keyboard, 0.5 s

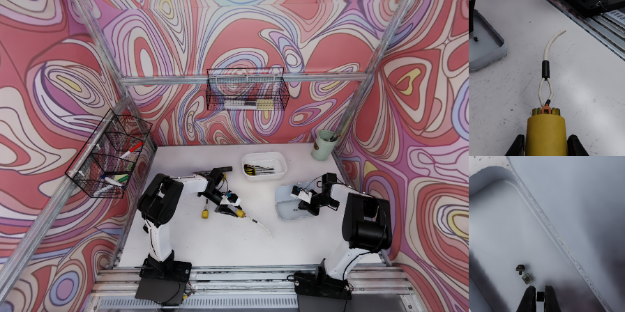R 297 867 427, -45 87 21, 42 0 91, 6. L -9 820 380, 79 48 -39, -47 5 -88, 31. Camera 897, -2 75 66, 100 3 0

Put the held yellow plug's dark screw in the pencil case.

R> d1 f1 x4 L> x31
